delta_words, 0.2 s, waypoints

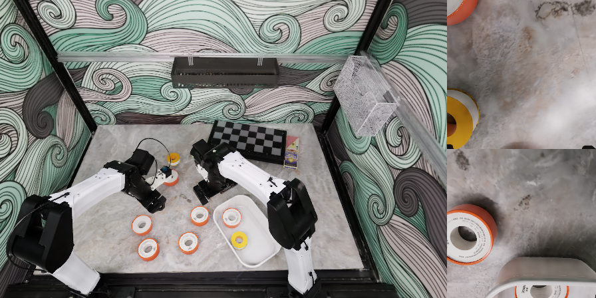R -26 766 437, -7 99 10, 82 0 57, 91. L -250 812 436, 15 97 16, 75 -1 -67, 83. Camera 888, 0 77 64, 100 -1 0

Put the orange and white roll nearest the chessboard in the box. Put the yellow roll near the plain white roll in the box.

R left 32 down 22 near 19 tipnear 4 ccw 11 tipright 3 open 1 L left 28 away 15 tipaway 4 cw 1 tipright 3 close 1
